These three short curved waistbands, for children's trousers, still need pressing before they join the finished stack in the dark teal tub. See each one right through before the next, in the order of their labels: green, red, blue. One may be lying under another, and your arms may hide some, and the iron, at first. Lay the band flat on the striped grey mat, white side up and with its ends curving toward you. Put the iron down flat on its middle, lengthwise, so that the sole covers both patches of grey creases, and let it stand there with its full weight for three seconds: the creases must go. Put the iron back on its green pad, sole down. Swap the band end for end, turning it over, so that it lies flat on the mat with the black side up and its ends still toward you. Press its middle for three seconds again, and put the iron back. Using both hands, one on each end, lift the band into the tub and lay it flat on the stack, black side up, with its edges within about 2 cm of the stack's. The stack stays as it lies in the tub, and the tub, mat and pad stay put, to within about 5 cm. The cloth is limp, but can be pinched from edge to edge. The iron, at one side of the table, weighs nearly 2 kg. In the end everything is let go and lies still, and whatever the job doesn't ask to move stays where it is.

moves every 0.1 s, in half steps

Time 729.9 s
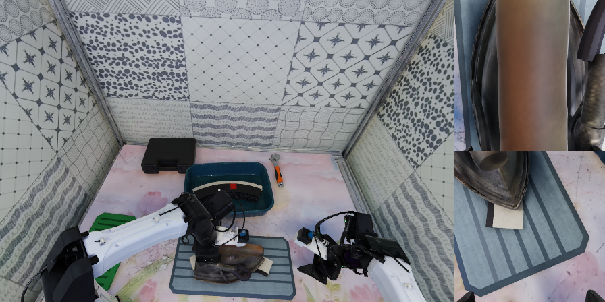C546 R566678307445580524542502591079 L500681313524597498499498400075

hold
hold
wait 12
L501500498500500500460
L501500498500500500460
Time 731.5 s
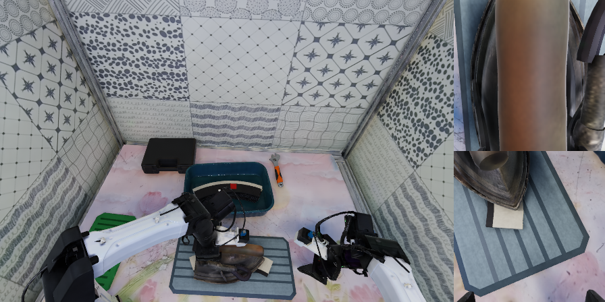C546 R566678307445580524542502591079 L501681313524597498499498400047

L500500500500500500460
L500500500500500500464
L499500502500500500468
L499498502500500500468
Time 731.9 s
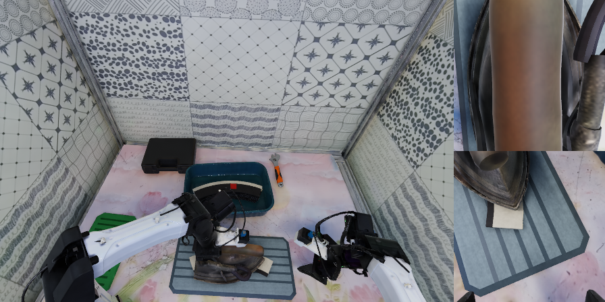C546 R566678307445580524542502591079 L500681313524597497499497400033

L499500502500500500468
L507476504504500495490
L515454507505502489490
L524426512510502482490
L533398516514500475490
L533392516515500471490
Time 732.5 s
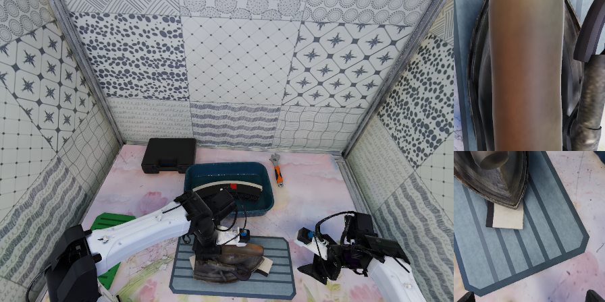C546 R566678307445580524542502591079 L500680313521598496499496400033

L533396516516500469490
L541402517517502466490
L546404521518502462490
L548406521518502462490
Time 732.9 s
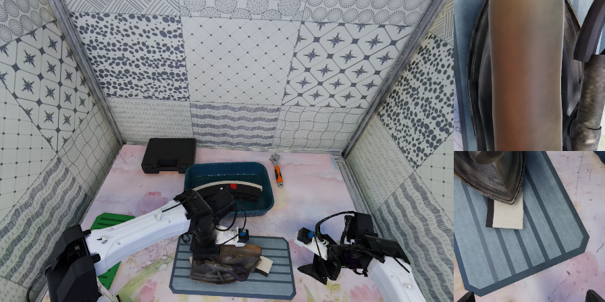C546 R566678307445580524542502591079 L499679312518598495500495400033

L548406521518502462490
L548404521518502462490
L548408521520502462490
L544416520518502464490
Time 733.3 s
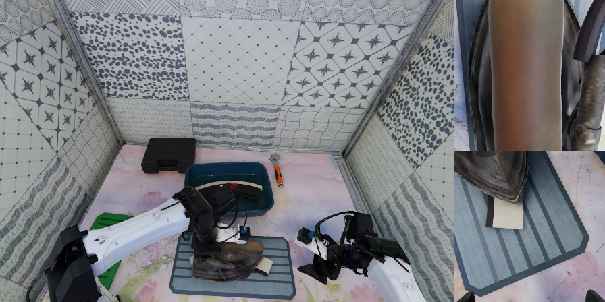C546 R566678307445580524542502591079 L500677313520598497500497400033

L538428514516502467490
L531444508511502472490
L503464503505500483490
L479484502500498492490
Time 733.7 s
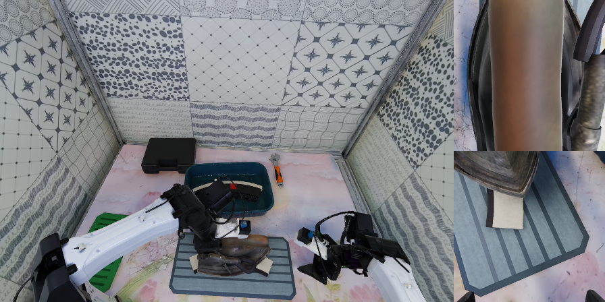C546 R566678307445580524542502591079 L502668314531595502499502400033

L449498503496496501490
L420506500491494508490
L400516498487492515490
L392528491484492518490
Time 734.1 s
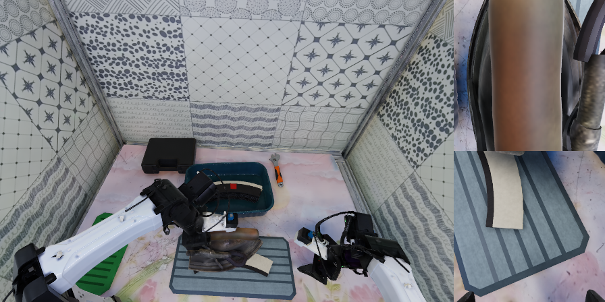C546 R566678307445580524542502591079 L492663316532595503505501400033

L393534481481496521490
L397536474479498521490
L400534473475500519490
L400534473475500519490
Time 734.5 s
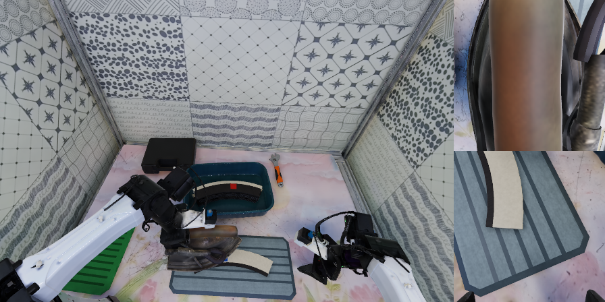C546 R566678307445580524542502591079 L477663317527596501511498401033

L398536472474494517490
L397538468472490516490
L396538463471482512490
L396538459468476509490
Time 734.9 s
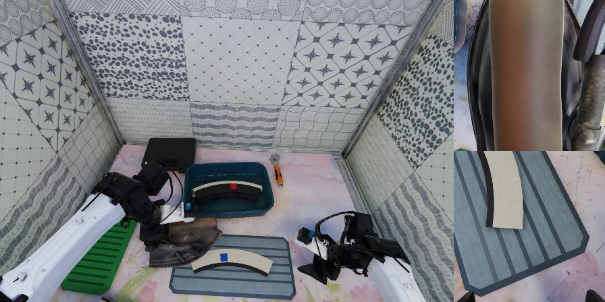C546 R566678307445580524542502591079 L462662319524597504522499402033

L398538458467472506490
L404538457465472504490
L411540455465472499490
L416542455465470497490
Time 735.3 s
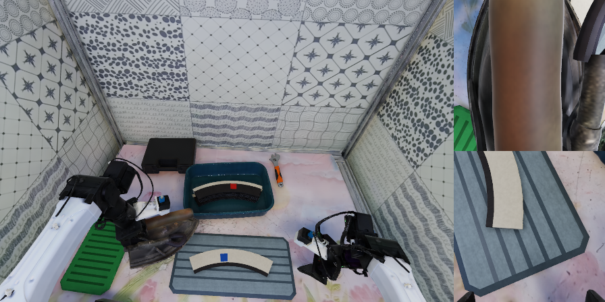C546 R566678307445580524542502591079 L445661320522597510542499409033

L421544450464468493490
L428546448463466491490
L438550445464462489490
L446552443464460487490
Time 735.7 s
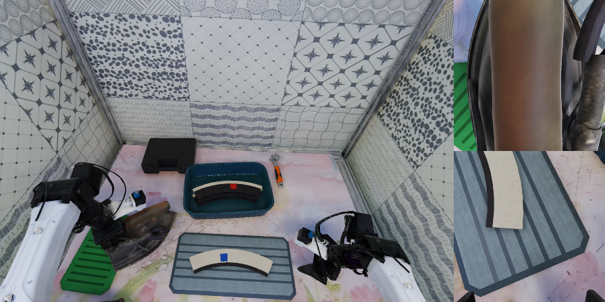C546 R566678307445580524542502591079 L430662320518597514562500422033

L453552441467458485490
L455552444469454484490
L455554448472452483490
L454556452474448481490
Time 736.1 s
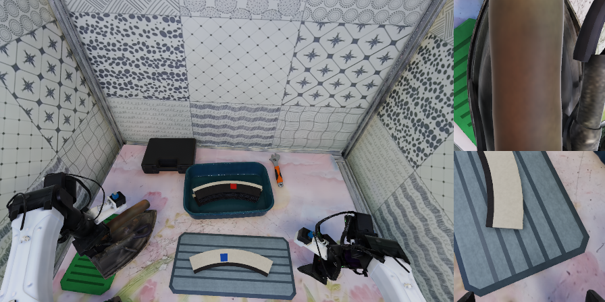C546 R566678307445580524542502591079 L419664316514597517580499440033

R484510497 L459558456474448481490
R469520492501500503500 L463556459477448480490
R452534485 L464556460477450480490
R447542488501504504500 L463556459479450479490
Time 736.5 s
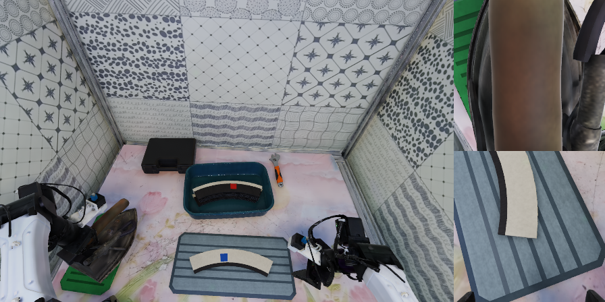C546 R560681304442579521538503593079 L408666313509597521593499463033

R445546493501508503500 L462562461479450479490
R448546500503512503500 L461568465480448477490
R469530511504514501500 L478586470480462477490
R490514524504516499500 L493600475480476477490
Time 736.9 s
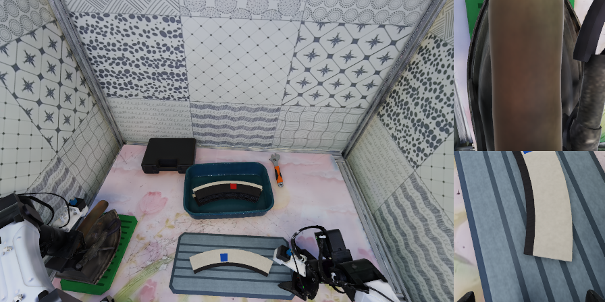C546 R551688299440578519536505593079 L400669310504597524599500486033

R505500531507516498500 L507608479480488477490
R507502523505512497500 L513602479480494477490
R507504517503508497500 L515590479480494477490
R506504514503508497500 L514580481481496479490
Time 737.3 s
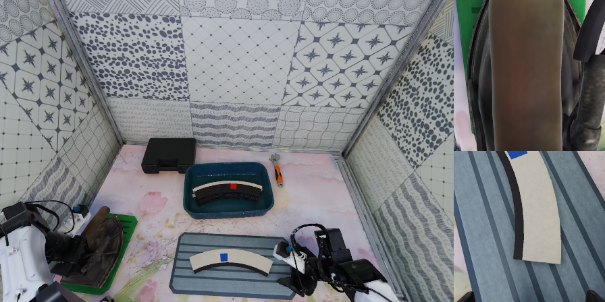C546 R551687301441578522539504592079 L400677310505597523599498488033

R505506510501506496500 L514572483483496480490
R505506506 L514570481483496480490
R502504501 L519572479482496478490
L522574476482496478490
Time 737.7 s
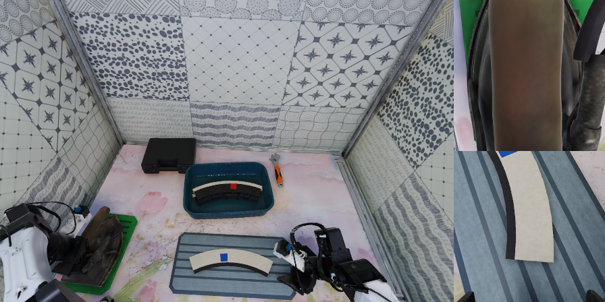C546 R552688303443578525542502591079 L399680311503597524599499488033

L523574474480496477490
L525568472480496477490
L523560474480496477490
L523558474480496477490
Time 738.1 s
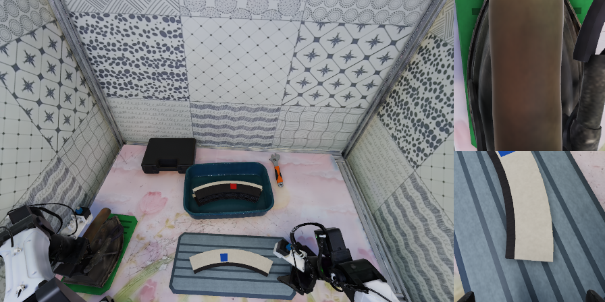C546 R552688303443578524542502591079 L399682311504597524599499488033

L523558474480496477490
L524558472480496477490
L524558472480496477490
L525556472480498477490
L527554473481498479490
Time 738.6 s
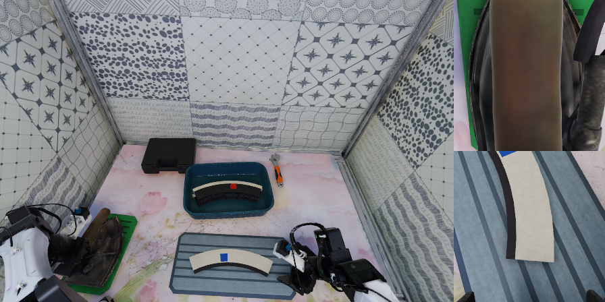C546 R552688303443579524542502591079 L398682311504597525599498489033

L527552473481498479490
L527552473481498479490
L527552473481498479490
L527552473479498479490
L527552473479498479490
L527552473479498479490
L527552473479498479490
L527552473479498479490
L527552473479498479490
L500500500500500500490
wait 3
R486510506 L500502500500500500540
R472520514 L500502500500500500540
R457532524 L501504496496500499536
R450536539504506499500 L511514472483498495506
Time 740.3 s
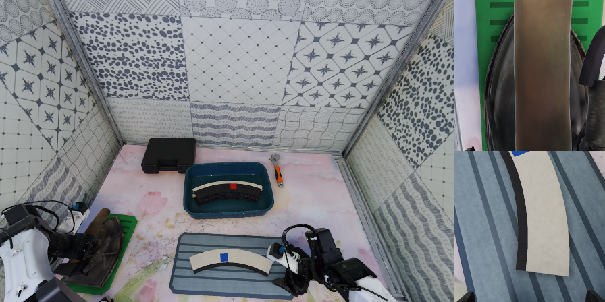C546 R548691302442579520538505592079 L396680316502594534599502488073

R466522542508508500500 L514520462477498493500
R469516547511512504500 L514520462477498493500
R469510551515512505500 L513518464479498493500
R466516542511508504500 L511514470483498495500
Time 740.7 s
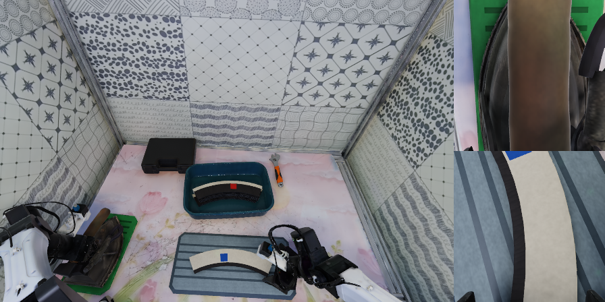C546 R542698304443580518538506592079 L397681314503596529599500489075

R476510536510508503500 L508510480489500496500
R485508533511508504500 L505506489492500498500
R491510529511508504500 L504504495
R495516522508506502500
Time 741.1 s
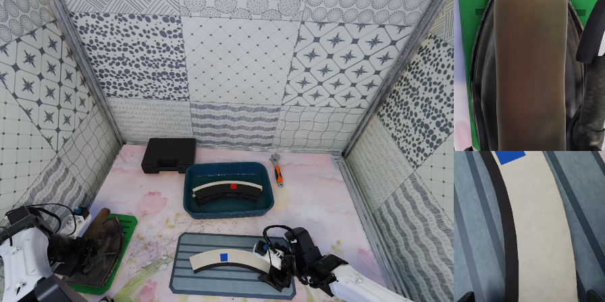C546 R539700307443579520539505592079 L398682311504597525599498490075

R496514520508506500500
R496510520508506500500
R494510519508506502500
R497512518508506502500
